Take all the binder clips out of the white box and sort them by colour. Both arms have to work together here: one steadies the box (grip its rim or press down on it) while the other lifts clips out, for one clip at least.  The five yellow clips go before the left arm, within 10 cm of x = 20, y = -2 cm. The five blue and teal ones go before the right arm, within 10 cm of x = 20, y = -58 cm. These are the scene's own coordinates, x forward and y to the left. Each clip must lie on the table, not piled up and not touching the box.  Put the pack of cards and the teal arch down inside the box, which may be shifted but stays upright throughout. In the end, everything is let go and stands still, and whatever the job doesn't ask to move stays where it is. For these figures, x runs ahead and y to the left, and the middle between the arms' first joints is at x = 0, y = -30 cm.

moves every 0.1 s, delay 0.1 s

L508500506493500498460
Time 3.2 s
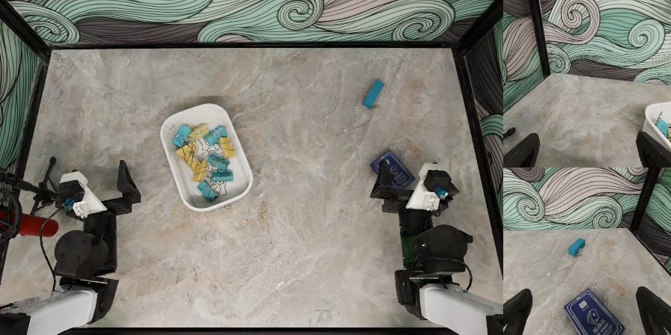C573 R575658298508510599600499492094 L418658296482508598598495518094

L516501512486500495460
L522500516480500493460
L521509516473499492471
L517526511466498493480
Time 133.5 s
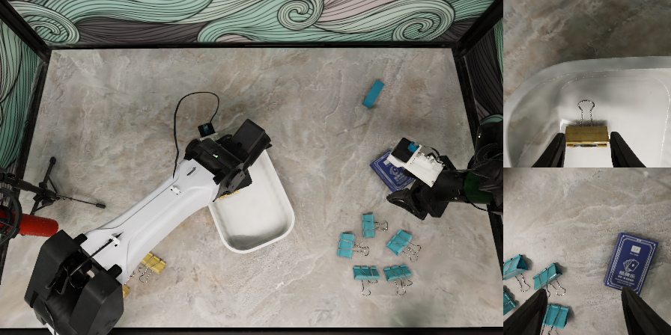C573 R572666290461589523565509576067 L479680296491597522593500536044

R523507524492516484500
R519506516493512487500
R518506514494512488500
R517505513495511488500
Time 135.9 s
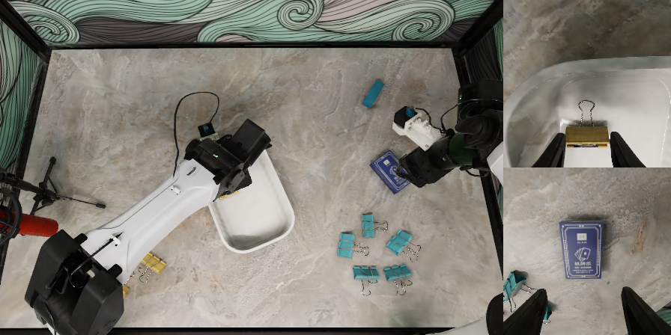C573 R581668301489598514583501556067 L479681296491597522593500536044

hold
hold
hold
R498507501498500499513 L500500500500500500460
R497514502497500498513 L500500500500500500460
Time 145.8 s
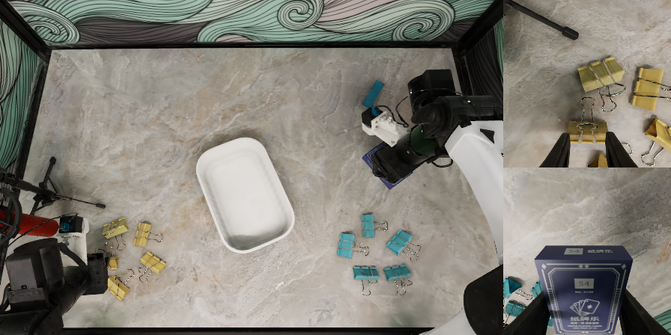C573 R564668298496600503582502557057 L415678253497590544600500507036

R472490489503505500490 L500495500
R471492488503506500490 L500491499
R465493486503506500490 L500487499
R471492487503505500490 L500486500
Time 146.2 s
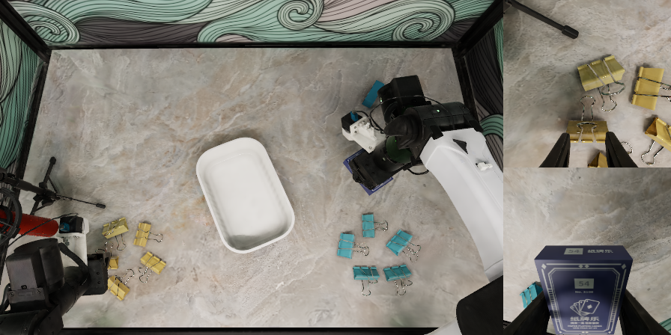C573 R553668295496600503583502555057 L415677252497590543600500507036

R470490488503505500490 L500485500501501500500
R470490489503506500490 L500485499500502500500
R465491486503507500490 L500483498500503500500
R472491488503505501490 L500485499
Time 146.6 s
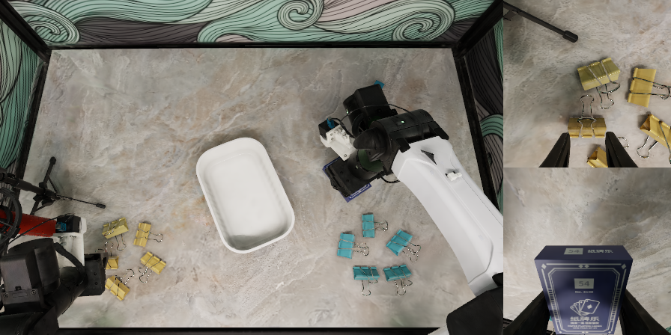C573 R541668292497600503584501554057 L415674253498590544600500505036

R472491489503506501490 L500485499500503500500
R472491489503507501490 L501486499499503500500
R469491488503507501490 L500484499500503500500
R462490487503506501490 L502484501500503500500
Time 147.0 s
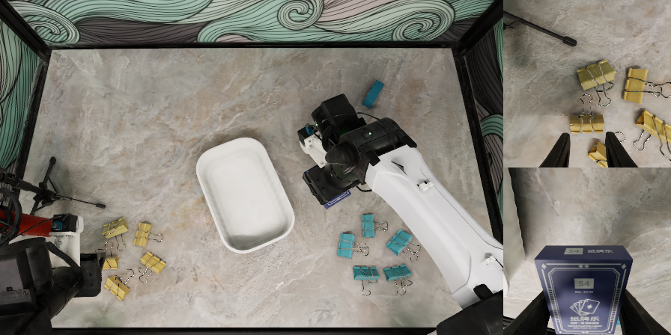C573 R531668287497600503586501551057 L415670253499590544600500502036

R460490488503506501490 L504485501499504500500
R468490493503507501490 L505487502499504500500
R468494493502507500490 L507487504499504500500
R468499491501508499490 L510488504499505500500
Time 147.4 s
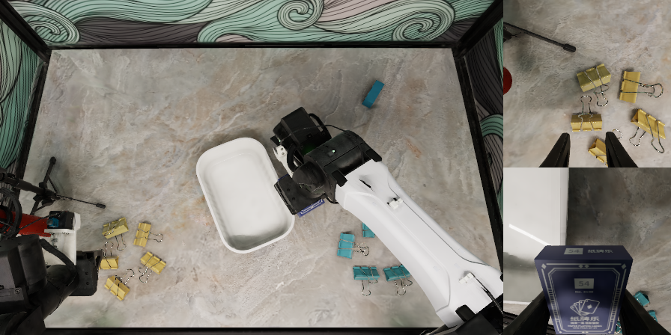C573 R517665284495600507587501549057 L416667254500590544600500500036

R476501493500507498490 L508490503500504500500
R475500491500506498490 L507490504500503500500
R474498492501507498490 L508490505500502500500
R470497491501507498490 L510489508500503500500
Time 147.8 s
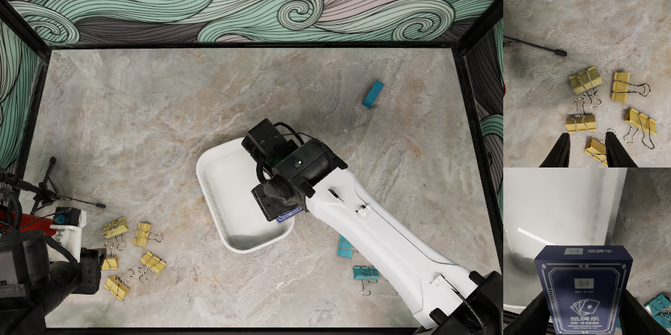C573 R507666281496600507589501546057 L419665255503590543600500494036

R467498489501507499490 L510489508500503501500
R472505490500507499490 L508490508501503501500
R479511493500507498490 L508490508501503501500
R488519497500506498490 L507490509501502501500
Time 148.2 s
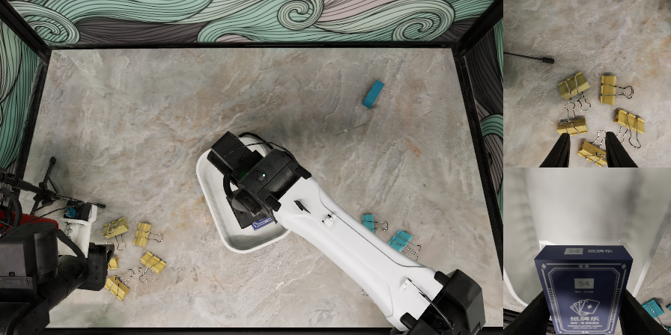C573 R496667277496600506590501543057 L423664257506590542599499488036

R494524500501505498490 L507490510502502501500
R498525502502504499490 L507490510502502501500
R501528503502503499490 L506489510502502501500
R501528503 L506489510502503501500
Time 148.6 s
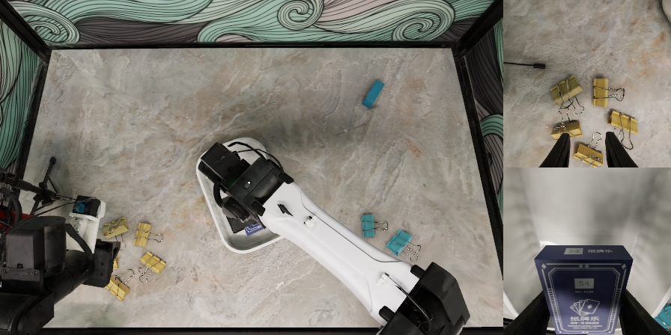C573 R495674275497600505592500540057 L426664258509591540599498483036

R500526504 L505489510503503501500
R500519504 L504491508503502501500
R500516504 L504491508503502501500
R500514503 L504491508502502501500
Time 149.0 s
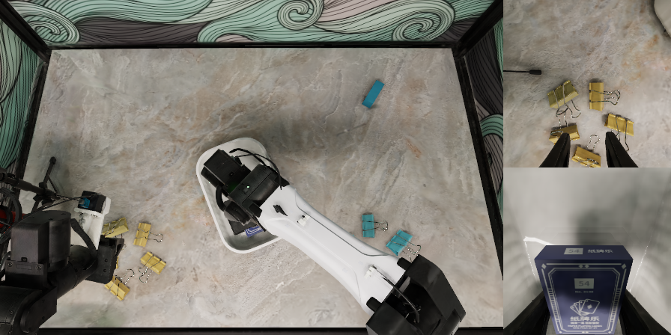C573 R494680276497600506592501539057 L428663260510591540598498481036

R501515502 L503490508502502501500
R502514501 L502491507503502501500
R503513501 L502491507503502502500
R503513501 L503492507503502501500
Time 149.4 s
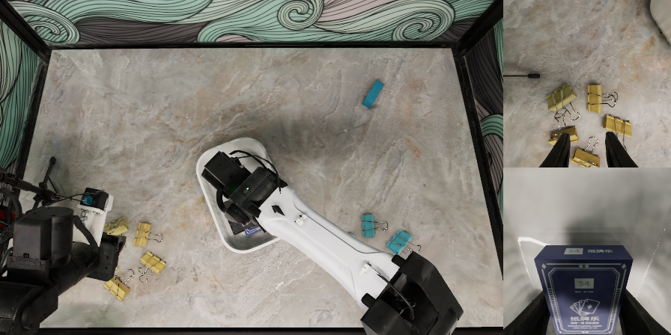C573 R494683276496600506592501539058 L429662261510591540598498479036

R503514501 L504491507502502501500
R503514500 L503491507
R503511500 L502491506
R503508500 L500493505
